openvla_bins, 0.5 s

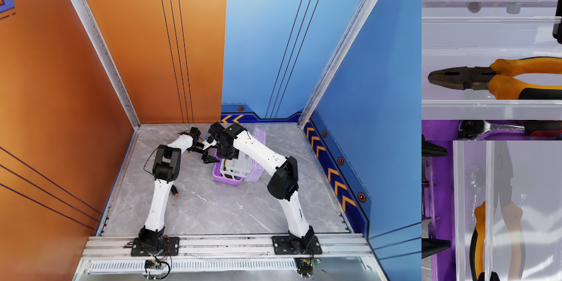R 88 82 878, 9 41 91, 97 15 -17, 3. L 48 76 971, 95 30 2, -22 74 -63, 93. Camera 873, -1 -65 -76

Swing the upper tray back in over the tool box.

128 128 128 127 128 127 0 128 128 128 128 128 128 255
